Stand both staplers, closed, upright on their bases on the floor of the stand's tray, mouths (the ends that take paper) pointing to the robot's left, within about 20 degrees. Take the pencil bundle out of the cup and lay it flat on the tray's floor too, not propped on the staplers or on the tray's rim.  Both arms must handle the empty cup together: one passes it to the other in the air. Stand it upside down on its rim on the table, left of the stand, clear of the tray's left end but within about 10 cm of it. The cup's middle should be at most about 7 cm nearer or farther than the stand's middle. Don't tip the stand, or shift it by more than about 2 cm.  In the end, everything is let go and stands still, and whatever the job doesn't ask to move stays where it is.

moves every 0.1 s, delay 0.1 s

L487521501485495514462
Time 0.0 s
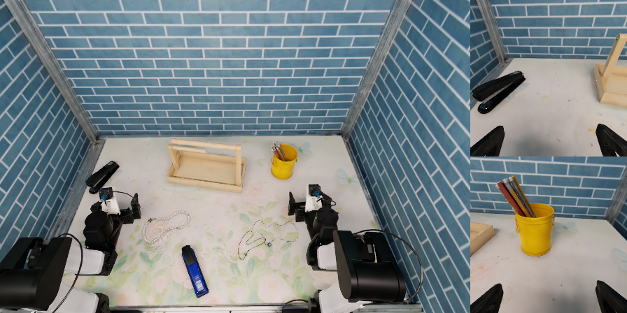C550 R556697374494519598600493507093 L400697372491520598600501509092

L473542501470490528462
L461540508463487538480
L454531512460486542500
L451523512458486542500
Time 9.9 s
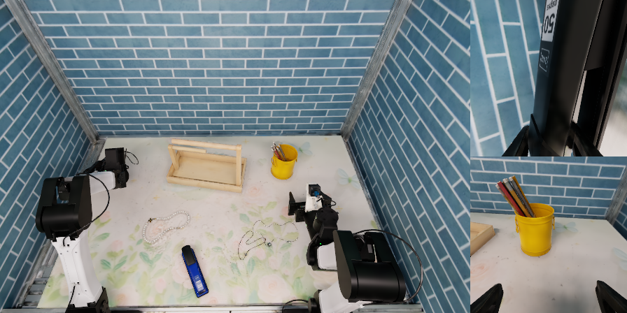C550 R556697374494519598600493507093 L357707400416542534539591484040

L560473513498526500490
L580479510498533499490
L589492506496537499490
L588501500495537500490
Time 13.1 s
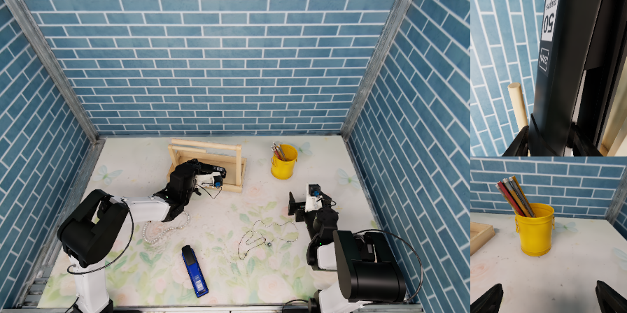C550 R556697374494519598600493507093 L461695403512533594491594468040

L501499501
L500497501
L500497501
L500497501
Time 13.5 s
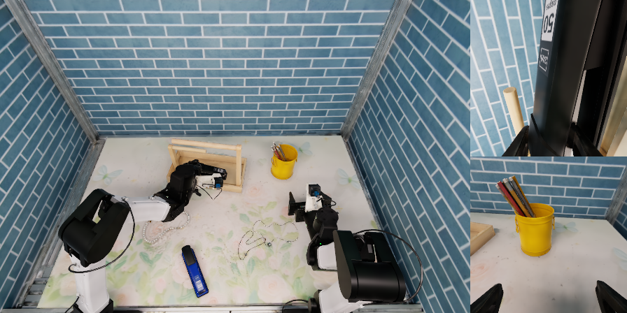C550 R556697374494519598600493507093 L461696404513534593490594467040

L500497501
L500498500
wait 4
L501501503
L503503505
L503503505
L502503503
L500502501
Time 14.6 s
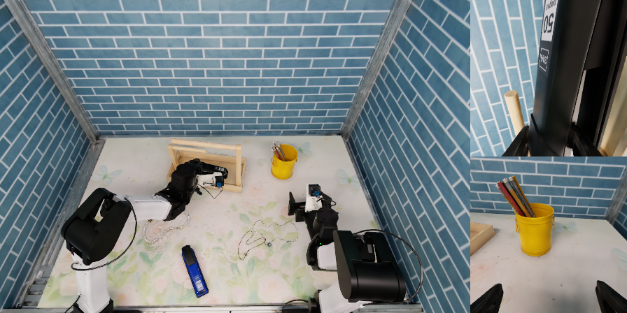C550 R556697374494519598600493507093 L462696405513533593491594468040

hold
hold
hold
hold
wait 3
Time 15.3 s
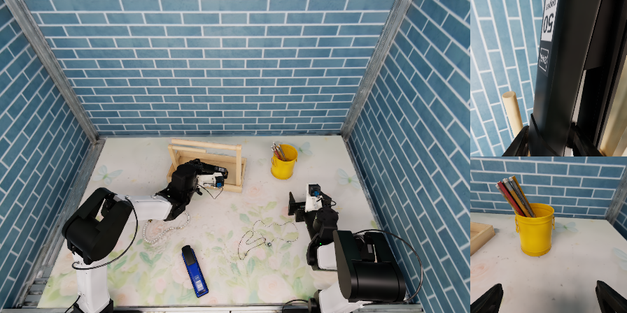C550 R556697374494519598600493507093 L462697405513533593491594468040

L504511509498502501490
L509522517496503502490
L512529527495503502490
L513532530495503503490
L512525531496502502490
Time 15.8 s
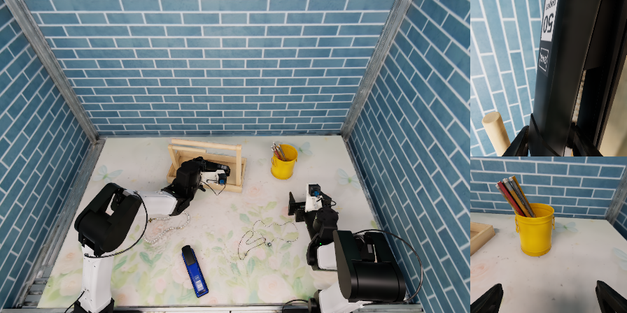C550 R556697374494519598600493507093 L465702412514534593490594467040

L511519532498502502490
L509514529499502501490
L508512527500501500490
L505514519
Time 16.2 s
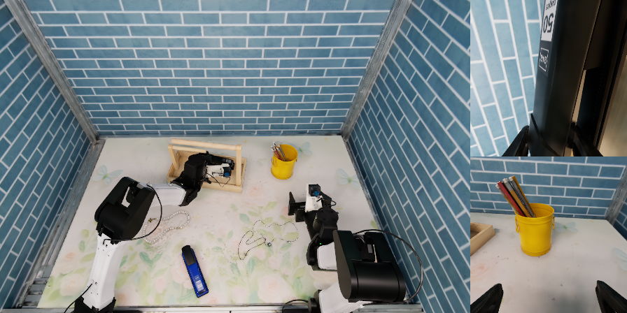C550 R556697374494519598600493507093 L469706424514533593491594468040

L504516514499501501490
L503515505497502502490
L502512500497502503490
L501507498497501503490
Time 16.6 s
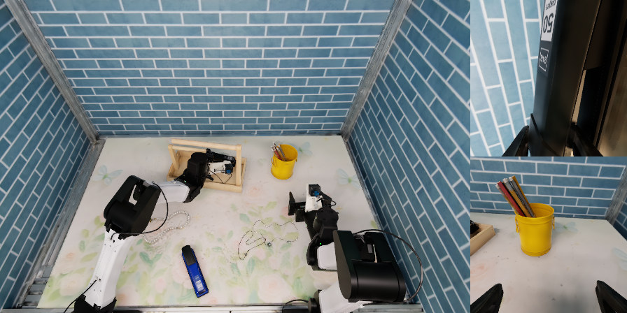C550 R556697374494519598600493507093 L470710429514532594492595469040

L501504498498501502490
L501504498498501502490
L501504498497501502490
L501504498497501502490
L501504498498501502490
L501503498
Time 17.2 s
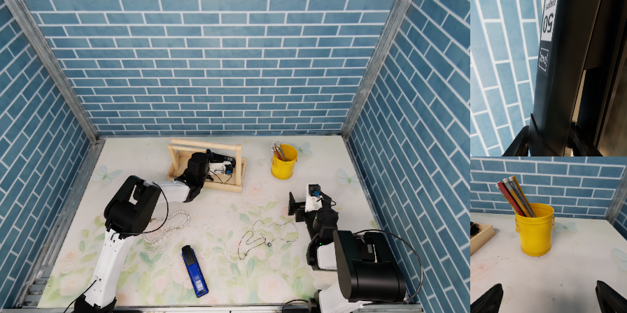C550 R556697374494519598600493507093 L470710429514533593491594468040

L501502498
L501501499
L501501499
hold
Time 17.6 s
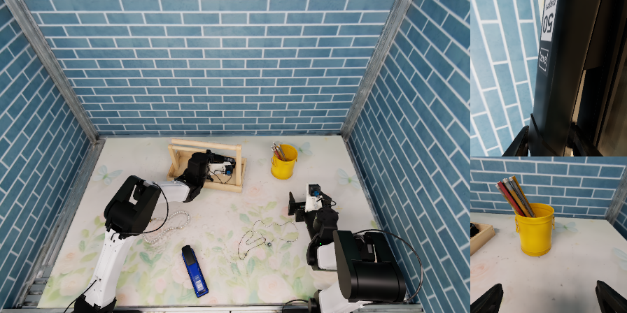C550 R556697374494519598600493507093 L470711428514534593489594467040

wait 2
L500500499500500500522
L500500499500500500522
L500499499500500499520
L500500499
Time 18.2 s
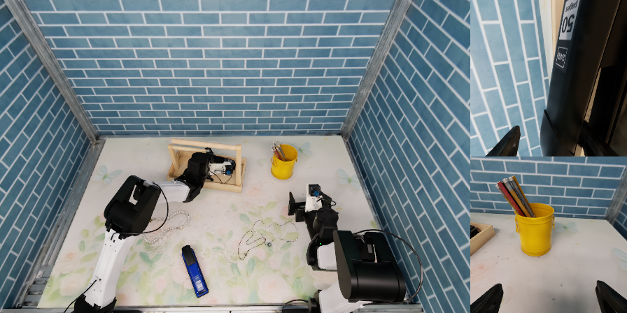C550 R556697374494519598600493507093 L470711429515533593490594468060

L500500496
L500500493
L500500493
L499500494
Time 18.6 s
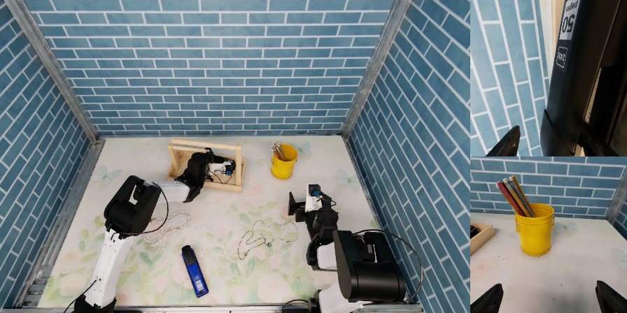C550 R556697374494519598600493507093 L470711428515533593490594468060

L499500495
L499500495
L499500495
L499500495
L499501495
L499501496
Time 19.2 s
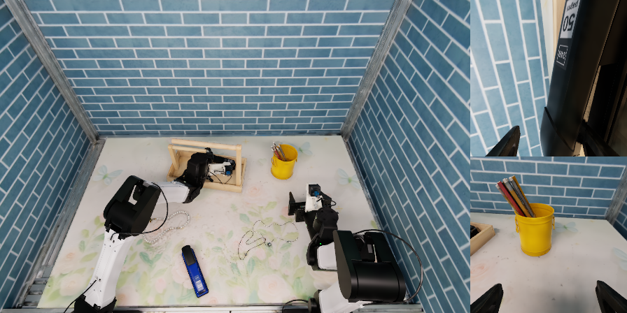C550 R556697374494519598600493507093 L470710428515533593491594468060

L500501497
L500501498
hold
hold
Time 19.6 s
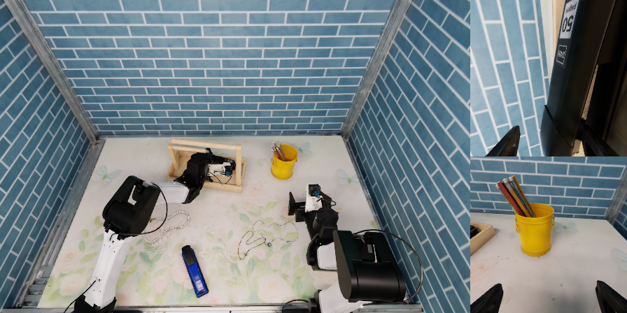C550 R556697374494519598600493507093 L470710427515533593491594468060

hold
hold
hold
hold
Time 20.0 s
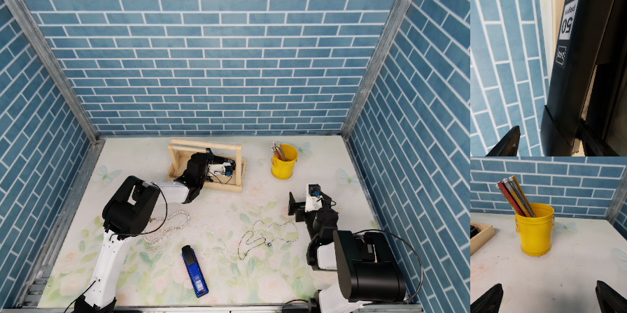C550 R556697374494519598600493507093 L470710427515534593490594468060

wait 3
L497509493496500502500
L493517485493499503500
L493513482493498503500
L493508482494498502500
L495507481494499502500
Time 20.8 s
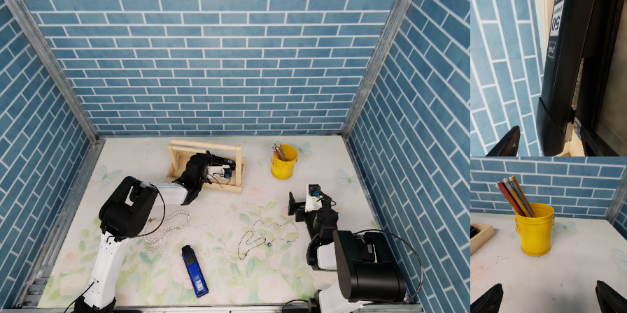C550 R556697374494519598600493507093 L469710423514537592490593465060

L495506480494499502500
L498506479494500502500
L501506478494502502500
L504506475493503502500
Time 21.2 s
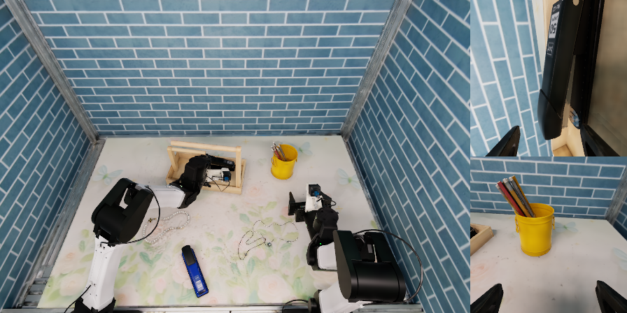C550 R556697374494519598600493507093 L468709417515539591490592462060

L505506475493503502500
L505504473492503500500
L505503471491503499500
L505502462488501493500
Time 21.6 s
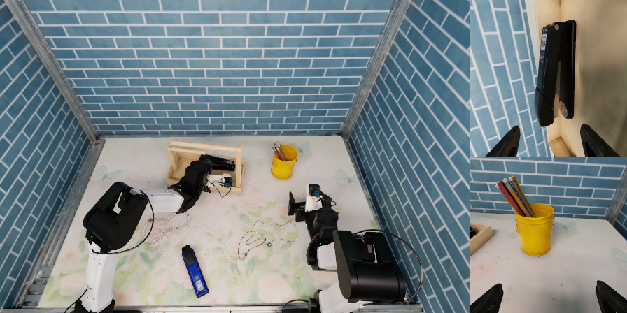C550 R556697374494519598600493507093 L470707409517544588488590457060

L505501455484500487500
L502498451480497477500
L499493452477493469500
L489492459475487463500
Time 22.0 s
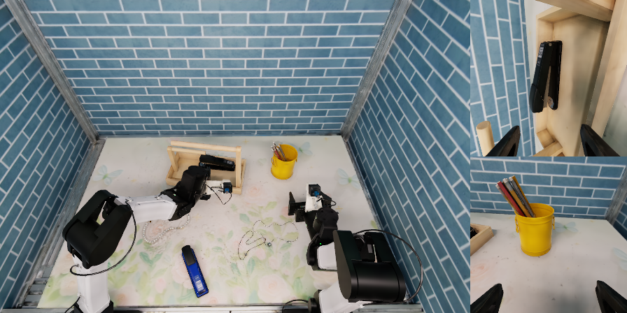C550 R556697374494519598600493507093 L471702395524551583502585447060

L482492465473482460500
L480498466471480459500
L479503466469478459500
L480509462466478460500
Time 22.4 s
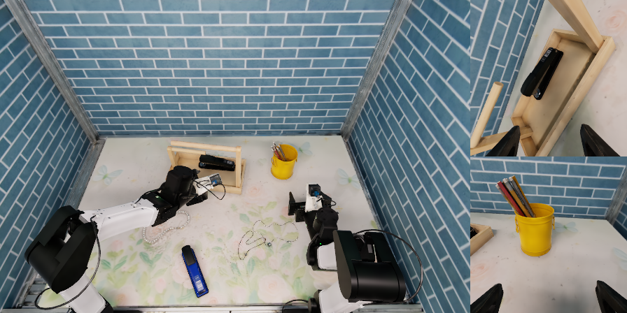C550 R556697374494519598600493507093 L467694384534555576542564436060

L482512459464478461500
L483516454463478462500
L483519450461478463500
L485523445460477465500
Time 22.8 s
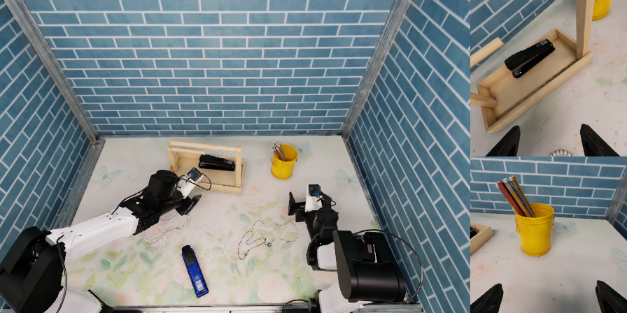C550 R556697374494519598600493507093 L462692371542561568574521436060

L486524443459477466500
L488525441458477467500
L489526440456477468500
L491526441456477470500
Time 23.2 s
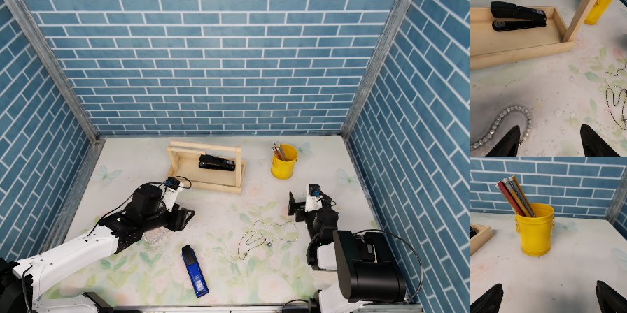C550 R556697374494519598600493507093 L457695353551566556585473455060

L493526441456478472500
L494527445460481476500
L496526449463483479500
L499523459467485482500
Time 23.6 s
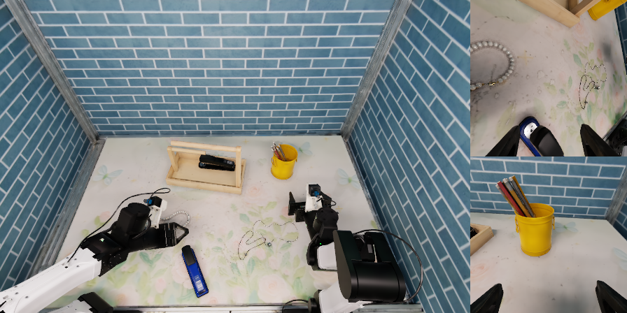C550 R556697374494519598600493507093 L454700336560567543577438489060

L501519467470486483500
L505518475474488484500
L507518479478489485500
L510515485485494490500
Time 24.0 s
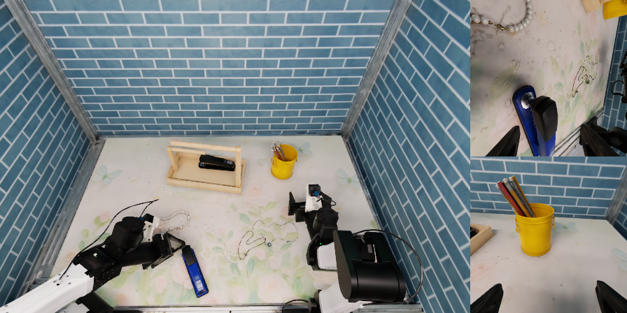C550 R556697374494519598600493507093 L454706327566566535565426517060

L512510490492498493500
L510505497497500496500
L506504499
L502505501
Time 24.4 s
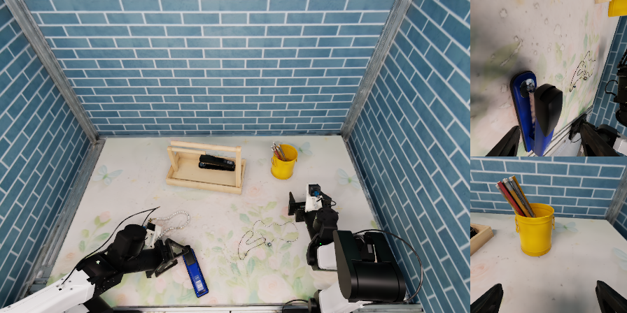C550 R556697374494519598600493507093 L456708323570563533558423526060

L501506501
L500507500
L499508499
L499506499
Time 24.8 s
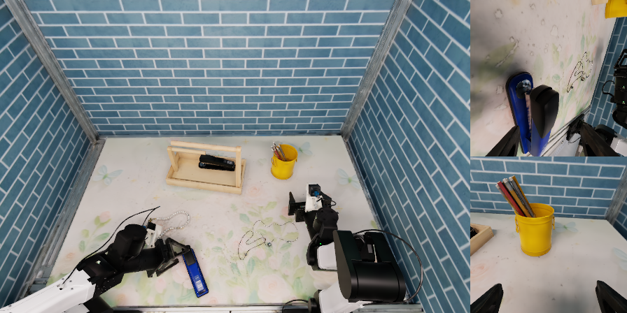C550 R556697374494519598600493507093 L457708323571563533557422526060

L499504499
hold
hold
hold
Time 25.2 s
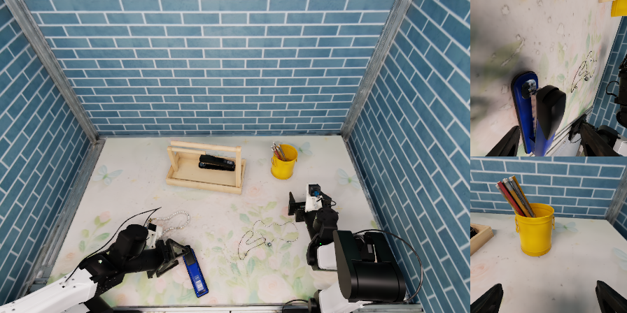C550 R556697374494519598600493507093 L457709323570564532558423527060

hold
hold
L505504504501500498494
L509508507502499496494
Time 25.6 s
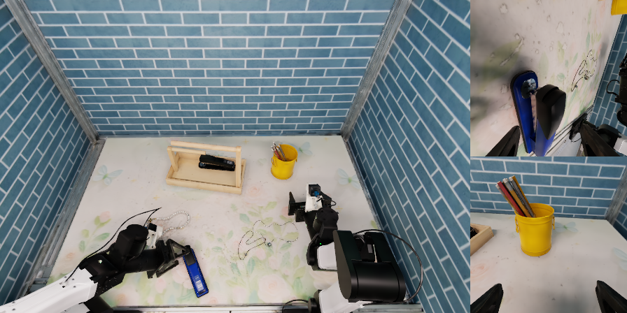C550 R556697374494519598600493507093 L457709323570564531558423526059

L508506507502499496500
L506501506502499497500
L505492505503499496500
L504492504502499497500
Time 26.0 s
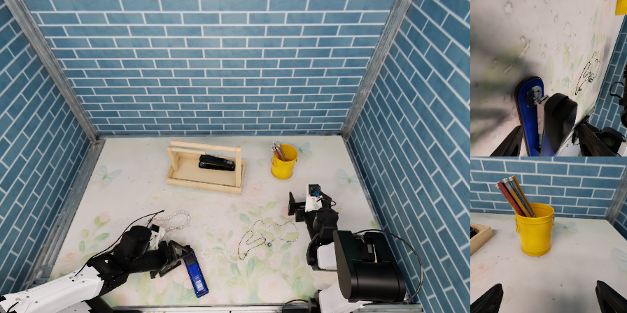C550 R556697374494519598600493507093 L458713324571563531558423526055

L503495502
L502496501
L502496501
L501497501
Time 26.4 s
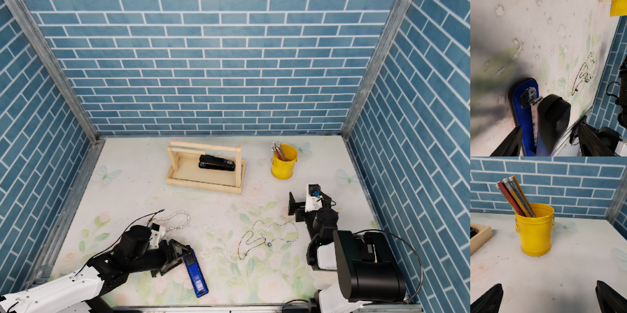C550 R556697374494519598600493507093 L459712325572562532556422526055

L501498501
L501498501
hold
hold
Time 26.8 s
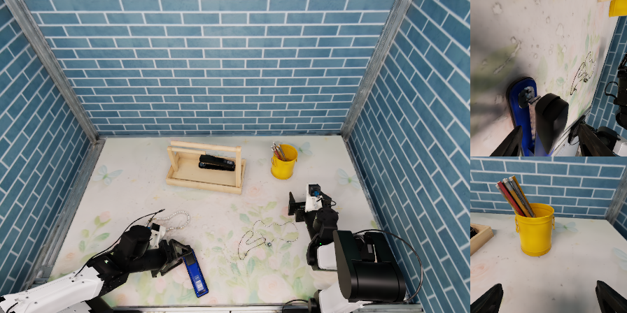C550 R556697374494519598600493507093 L459711325572561532556421526055

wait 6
L504499506502499499500
L508500511504498498500
L509504510503498499500
L509507508
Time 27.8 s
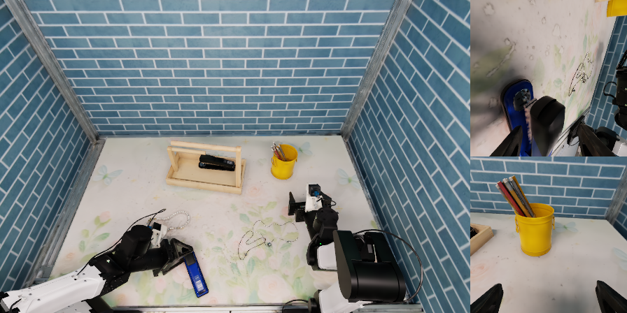C550 R556697374494519598600493507093 L460712326572561533555420525055

L507507505501499500500
L505509504
L503508502499499500500
L502507501
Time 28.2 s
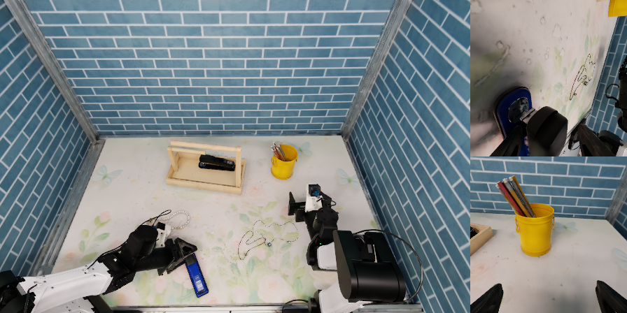C550 R556697374494519598600493507093 L463714327572561533555420525055

L501505499499500500500
L500504498
L499504498
L499504498
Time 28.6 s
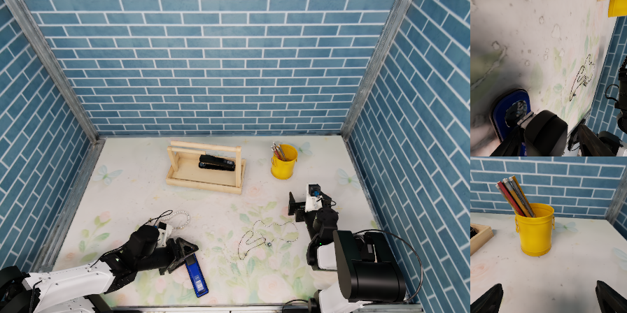C550 R556697374494519598600493507093 L464714327572560533555420525055

L499504498
L499504498
L499504498
L499504498
L499504498
L498504498
L498503499
L498503499
L498503499
L498503499
L498502499
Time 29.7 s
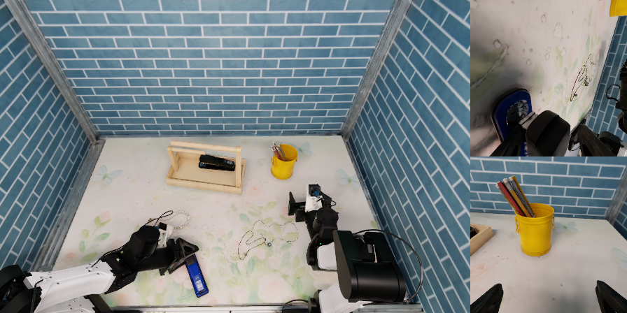C550 R556697374494519598600493507093 L464714327572561533555420525055

hold
hold
hold
hold
L500501500500501500460
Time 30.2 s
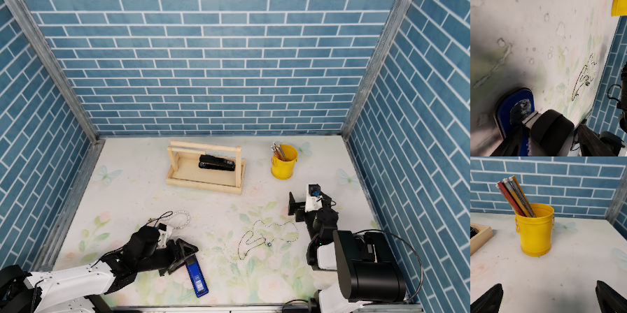C550 R556697374494519598600493507093 L463715327572561533555421525055

L500502500500500500460
L500502500500500500460
L499502500500500500460
L498503500499500501460
